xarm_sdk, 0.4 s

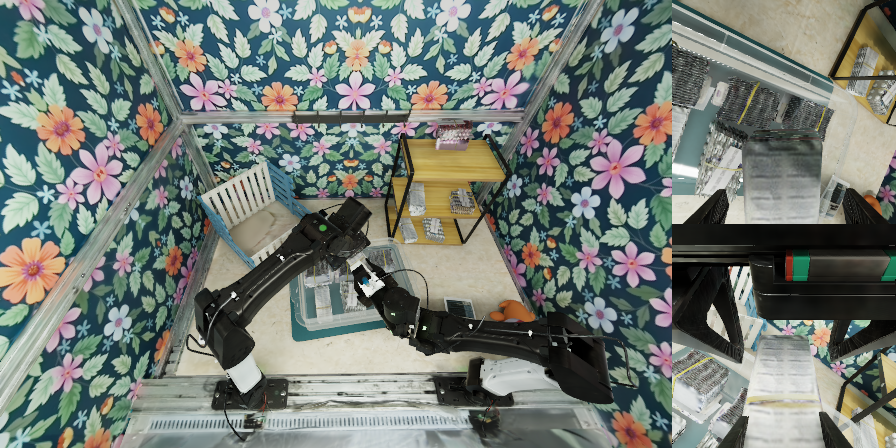R 261 -2 231, 90 41 -14, 43 -79 44, 41. L 307 30 251, 45 -25 -86, 42 -79 45, 73. Camera -120 73 885, 63 -1 -77, -1 -100 0
right.set_servo_cartesian([261.2, -2.4, 231.2, 107.7, -62.6, 98.5])
right.set_gripper_position(383)
left.set_servo_cartesian([306.7, 30.0, 250.5, 152.6, -14.3, 35.4])
left.set_gripper_position(674)

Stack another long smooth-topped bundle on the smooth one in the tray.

right.set_servo_cartesian([261.2, -2.4, 229.6, 108.3, -62.4, 97.8])
right.set_gripper_position(258)
left.set_servo_cartesian([310.9, 20.4, 228.1, 153.1, -14.0, 35.5])
left.set_gripper_position(297)
